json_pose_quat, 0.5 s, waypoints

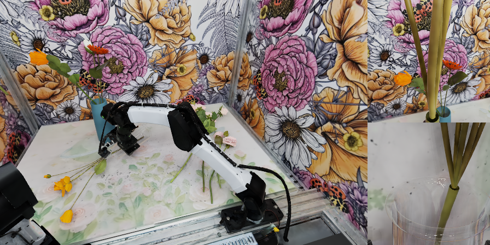R 409 115 47, 33 21 -92, 69 61 39, 90. L 244 348 577, 97 -25 -1, -25 -97 1, 4. Camera -284 7 633, 80 -20 -57, -25 -97 0
{"right": {"position": [0.409, 0.115, 0.047], "rotation": [0.110, 0.406, 0.892, 0.167], "gripper": 0.090}, "left": {"position": [0.244, 0.348, 0.577], "rotation": [0.092, 0.706, -0.084, 0.697], "gripper": 0.004}}

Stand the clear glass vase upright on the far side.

{"right": {"position": [0.419, 0.123, 0.033], "rotation": [0.111, 0.414, 0.886, 0.176], "gripper": 0.091}, "left": {"gripper": 0.000}}
